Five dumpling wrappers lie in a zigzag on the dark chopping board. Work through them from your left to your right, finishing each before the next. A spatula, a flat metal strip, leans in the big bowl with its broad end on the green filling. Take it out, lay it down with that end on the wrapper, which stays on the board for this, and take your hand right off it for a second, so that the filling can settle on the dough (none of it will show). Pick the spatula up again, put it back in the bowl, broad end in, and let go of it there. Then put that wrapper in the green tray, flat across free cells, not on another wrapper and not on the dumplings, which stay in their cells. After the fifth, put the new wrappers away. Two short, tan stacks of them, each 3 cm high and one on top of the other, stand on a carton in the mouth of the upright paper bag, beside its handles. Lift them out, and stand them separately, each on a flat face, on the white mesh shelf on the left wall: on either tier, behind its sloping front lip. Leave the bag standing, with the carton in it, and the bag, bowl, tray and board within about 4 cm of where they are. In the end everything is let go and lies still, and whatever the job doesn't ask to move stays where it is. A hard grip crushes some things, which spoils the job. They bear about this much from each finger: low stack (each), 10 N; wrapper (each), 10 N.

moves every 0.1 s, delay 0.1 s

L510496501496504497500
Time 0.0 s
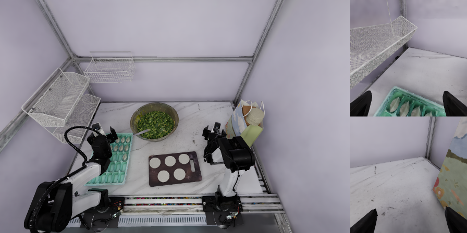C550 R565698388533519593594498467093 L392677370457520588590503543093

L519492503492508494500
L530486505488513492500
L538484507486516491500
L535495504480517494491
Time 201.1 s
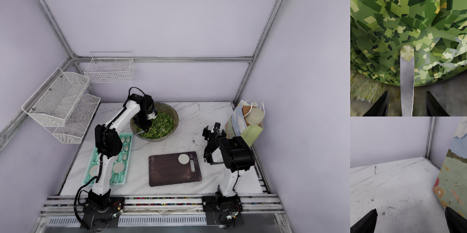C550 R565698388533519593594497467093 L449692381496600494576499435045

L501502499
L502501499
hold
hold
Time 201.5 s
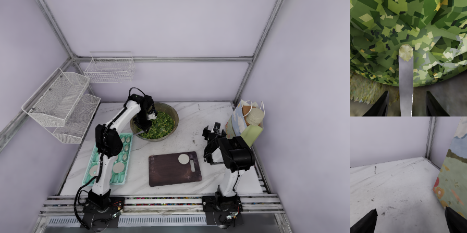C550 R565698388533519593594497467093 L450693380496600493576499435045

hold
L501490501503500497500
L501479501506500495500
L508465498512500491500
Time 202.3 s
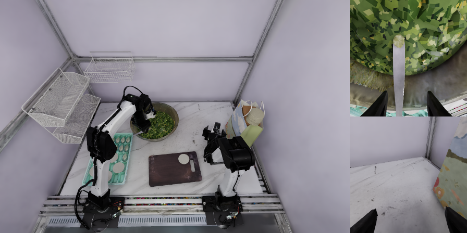C550 R565698388533519593594497467093 L453683375504600502576498435053

L548488483504499497507
L544492482503497498507
L541494483502496499500
L541497483502496499507
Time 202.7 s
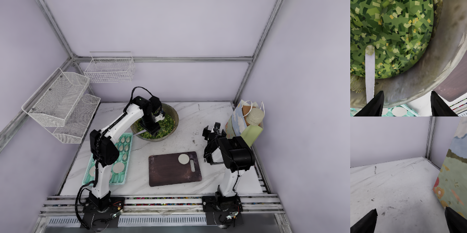C550 R565698388533519593594497467093 L468682368505600502574497433059

L541498482503496499507
L541497482503496499500
L542495482504496498506
L543494484505496497506
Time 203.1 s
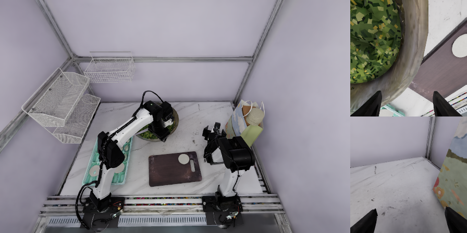C550 R565698388533519593594497467093 L481683360505600501574497433068

L541495483506495497500
L540498483506495497509
L540502485507495497509
L541505487508496496505
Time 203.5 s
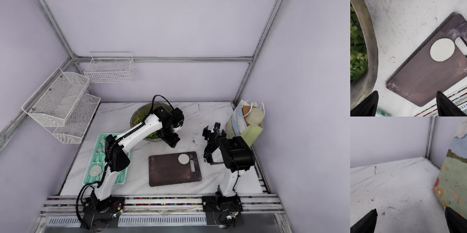C550 R565698388533519593594497467093 L492685351506600501574496433079

L539512491506496497500
L537519493504496499500
L534524494502496500500
L530526496501496501500
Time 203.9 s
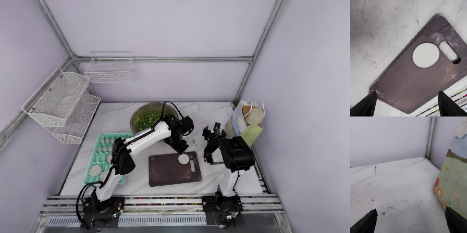C550 R565698388533519593594497467093 L503692346504600501575497434079

L525522496501497501500
L522517498501497500500
L515508499
L512506499501498500500
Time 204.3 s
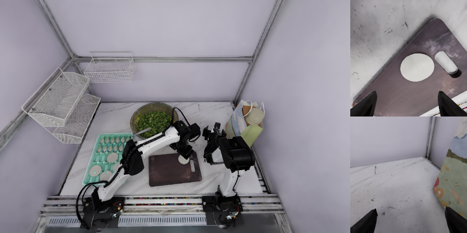C550 R565698388533519593594497467093 L508702344501600498576498435079

L512504499
L512505498
L510506496501499500500
L509505497
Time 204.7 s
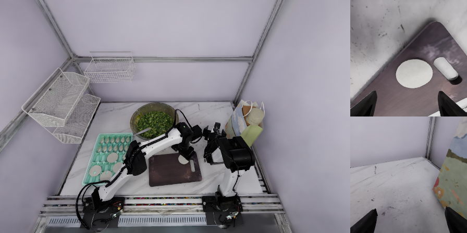C550 R565698388533519593594497467093 L510704343500600498576499435079

L509506498500499500500
L509505498
L510504498
L508501497
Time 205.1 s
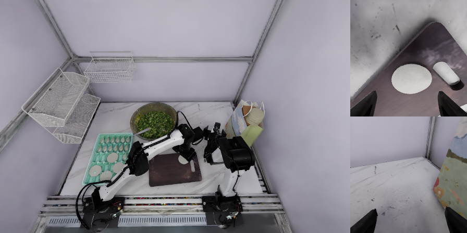C550 R565698388533519593594497467093 L511707343498600496577499436079

L508499498
L507498499
L507498499
L506498499
L507498500
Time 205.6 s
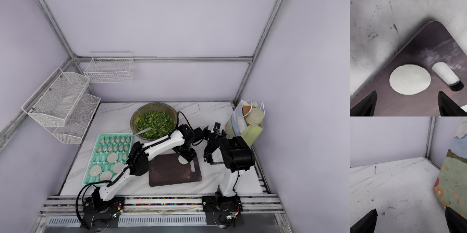C550 R565698388533519593594497467093 L511707342498600496577499436079

L506498500
L504498500
L503498501
L502498502
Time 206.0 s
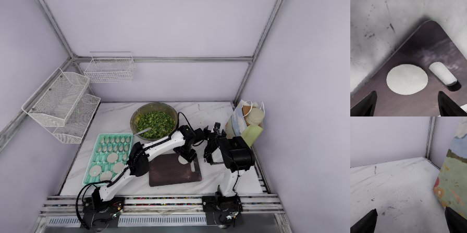C550 R565698388533519593594497467093 L512708342499600497577499436079

L501498502
L500498501
hold
hold
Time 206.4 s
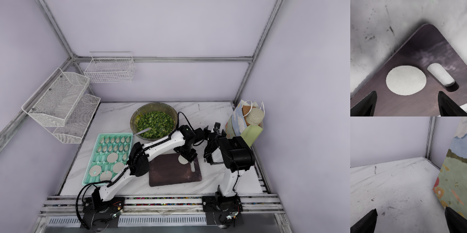C550 R565698388533519593594497467093 L513707342500600497577498436079

hold
L498507500
L496513500
L496518500
L499513501
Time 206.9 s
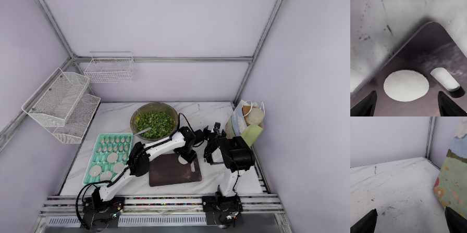C550 R565698388533519593594497467093 L511713341497600495577499436079

L503503503502500497500
L501505503
L501505503
L501505503
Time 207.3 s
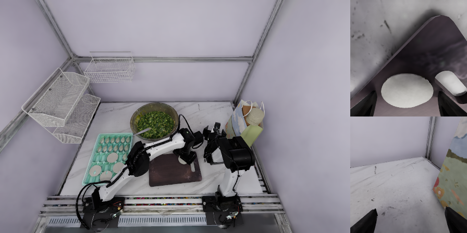C550 R565698388533519593594497467093 L511714341498600496577499436079

L501505503
L501506503
L501506503
L502505502
L502506502501501499495
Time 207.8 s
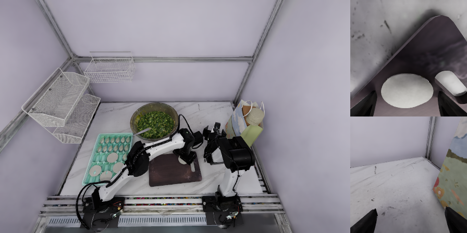C550 R565698388533519593594497467093 L511714341498600496577499436079

L501506502501500499495
L501506503501500500495
L501506502500500500495
L501505502500500500495
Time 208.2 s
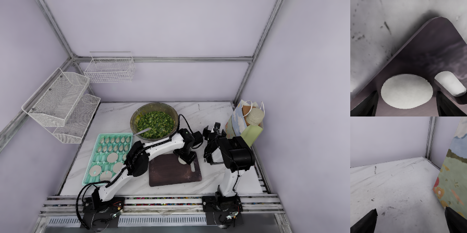C550 R565698388533519593594497467093 L512714341500600497577498436073

L500505501500500501495
L500505500499501501495
L499505499499501501495
L499505499499500501495
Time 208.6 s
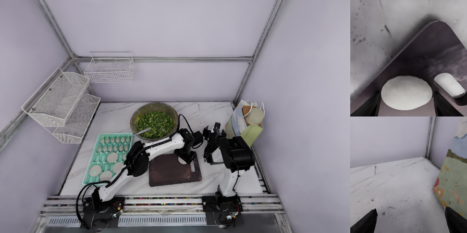C550 R565698388533519593594497467093 L512714342500600498577498436066

L499505499
L499505499
L499505499
L499505498
L499497498
L499490499
L498483499
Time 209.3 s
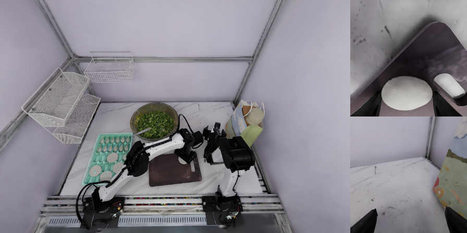C550 R565698388533519593594497467093 L512714342500600498577499436065

L498476499
L496473497
L495471496
L493475495
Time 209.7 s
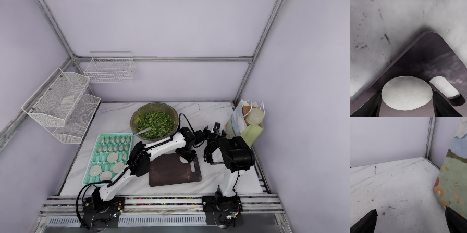C550 R565698388533519593594497467093 L514711343501600498577498436065

L492479495
L492483496
L493484496
L495484497
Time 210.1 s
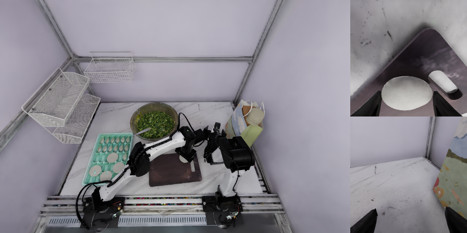C550 R565698388533519593594497467093 L513710343500600498577499436065

L496483497
L496484498
L497488498
L498492498
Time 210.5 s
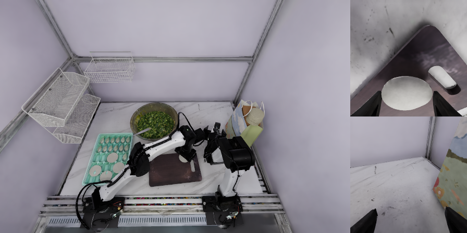C550 R565698388533519593594497467093 L512708342499600497577499436065

L500492498
L500492499
L501492500
L501492501
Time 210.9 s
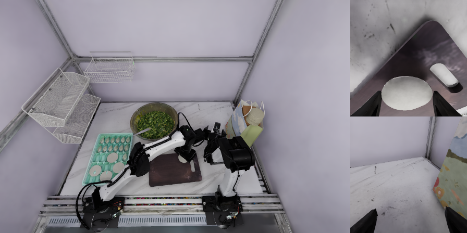C550 R565698388533519593594497467093 L512708342498600497577499436065

L501494500
L501498500
hold
L500503499
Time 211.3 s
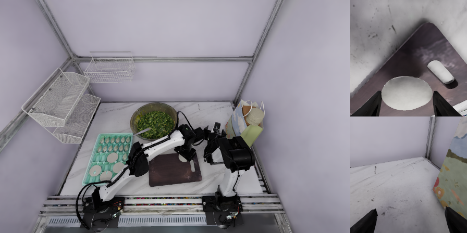C550 R565698388533519593594497467093 L512706342500600497577499436065

L500503500
L501502500
hold
L502500501
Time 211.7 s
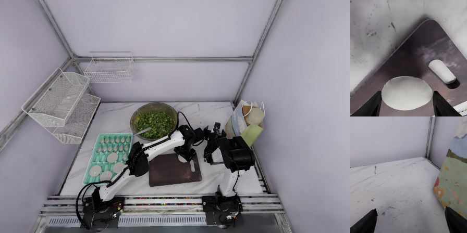C550 R565698388533519593594497467093 L512706342499600497577499436065

L502500501
L502500501
hold
L495493501
L489486501501500499500
L476479500
L465474501
L471478504
L470482506
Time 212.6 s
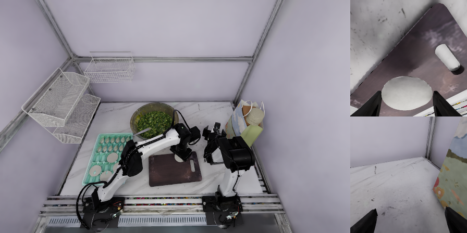C550 R565698388533519593594497467093 L503699341499600497577498436065

L468488504
L459491501
L468491502
L469488503
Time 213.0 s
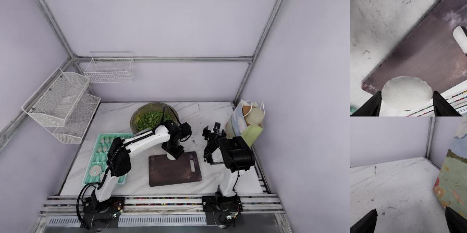C550 R565698388533519593594497467093 L492694341500600497578498437065

L467489502
L459490500
L467491501
L466490501
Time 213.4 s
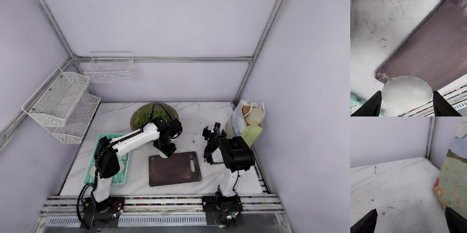C550 R565698388533519593594497467093 L482689342501600498578498437065

L464492500
L456492498498501503500
L465493499498500503500
L464494498498501502500
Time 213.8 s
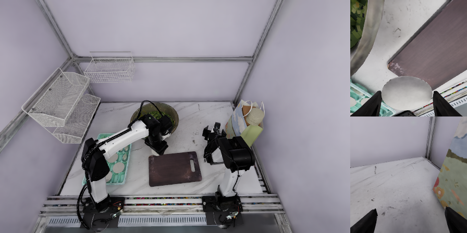C550 R565698388533519593594497467093 L471684343503600499578497438065

L461496496498502503500
L453497496497501503500
L463496497498501503500
L463497496498502503500
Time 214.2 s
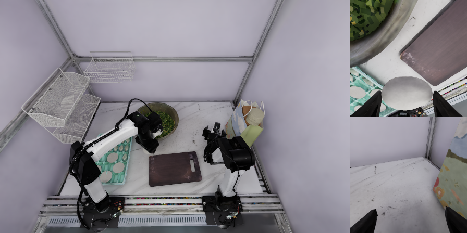C550 R565698388533519593594497467093 L460681344503600500579498439065

L461500495497502503500
L454501495497502503500
L462501497498501503500
L463502496497503503500
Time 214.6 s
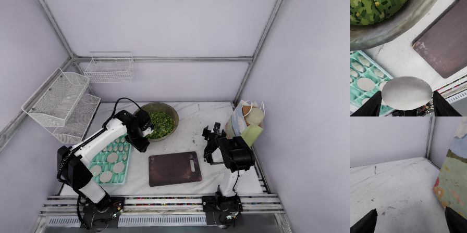C550 R565698388533519593594497467093 L448678344503600500580498440065

L461504496497503503500
L454505496496503503500
L463504496497502502500
L465505495497503502500
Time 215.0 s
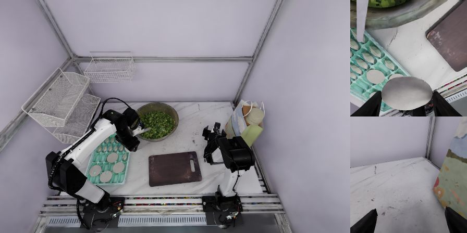C550 R565698388533519593594497467093 L435677344502600500580498440065

L462507495497504502500
L455508495496503502500
L464507496497503502500
L466510495497504502500
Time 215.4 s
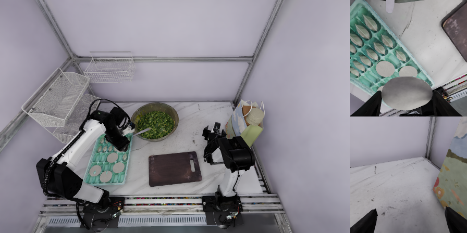C550 R565698388533519593594497467093 L423677344502600500581499441065

L464514495496504502500
L457516496496503502500
L467514498498503501500
L470518499498505501500
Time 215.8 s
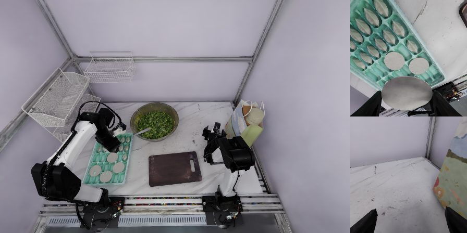C550 R565698388533519593594497467093 L411680343501600498581498441065

L469523499499505501500
L463528500498504501500
L471524500499503501500
L474527502500504501500
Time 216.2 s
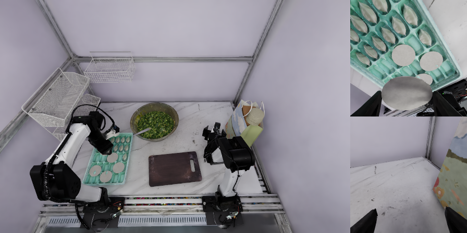C550 R565698388533519593594497467093 L401685342501600497581497441065

L475533502499504501500
L471540501499503501500
L477532502
L480535503499503501500
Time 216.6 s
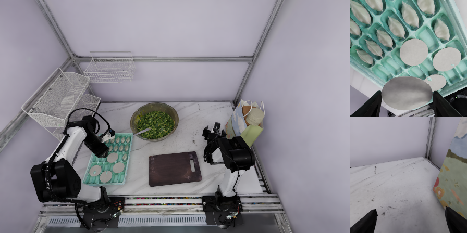C550 R565698388533519593594497467093 L394693342501600498580498440065

L481537504498503501500
L481540501497502500500
L486531501497502500500
L488526501
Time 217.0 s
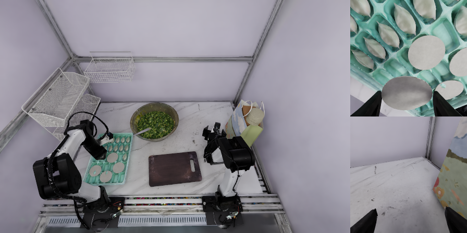C550 R565698388533519593594497467093 L389702343501600498579498439065

L489523500
L489526497
L491525496497500500500
L493522496497500500500
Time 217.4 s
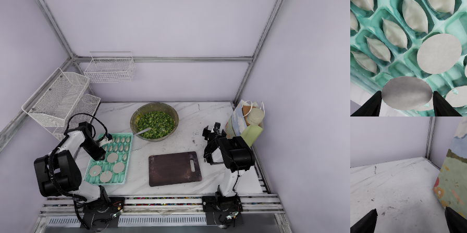C550 R565698388533519593594497467093 L386706344501600500579499439065

L494520496497500500500
L494519496496500500500
L495520495496500500500
L495520494496500500500
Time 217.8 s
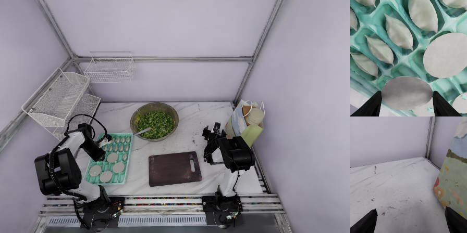C550 R565698388533519593594497467093 L385708344501600501579500439065

L496518493496500500500
L497515493495500500500
L498513493495500499500
L499513492495500499500
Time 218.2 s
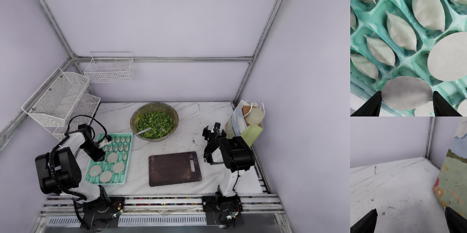C550 R565698388533519593594497467093 L384710344500600501579500438065

L499512493495500499506
L499511493496500499506
L500510493496500500505
L500509492496500499500
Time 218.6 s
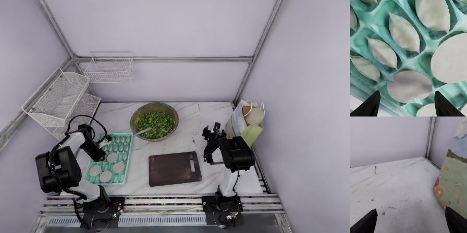C550 R565698388533519593594497467093 L383711346500600502578502438070

L501508491495500499500
L502508490495500498500
L503507490495499498500
L503507490495499498500
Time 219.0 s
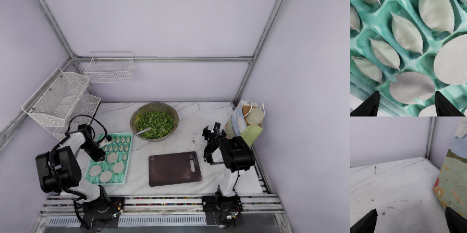C550 R565698388533519593594497467093 L383711346499600503578503438070

L503507489495499498500
L503507489495499498500
L503506490495499498500
L503504489495499498500
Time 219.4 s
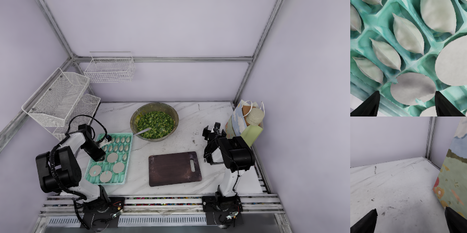C550 R565698388533519593594497467093 L382711346498600504578503438070

L503503490495499498500
L503503490495499498500
L503503490495499498500
L503503490495499498500
L503503490496499498500
L503503490496499498500
L502502491496499499500
L502501494497499499500
